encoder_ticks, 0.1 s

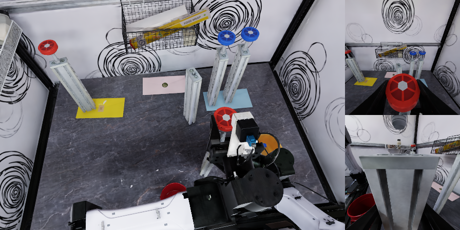R joints 8 70 17 58 -64 4, 252 -117 230, 31 95 3, 95 -31 1, 61. L joints -81 112 113 1 -85 1, 246 -114 439, 100 9 0, 9 -100 2, 58. Camera 15 4 865, 50 1 -87, -1 -100 -1
2138,2848,2240,2709,1318,2091,61,1130,3327,3332,2064,1077,2059,58

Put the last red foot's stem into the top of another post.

2137,2856,2233,2713,1312,2085,39,1127,3336,3329,2036,1068,2033,39
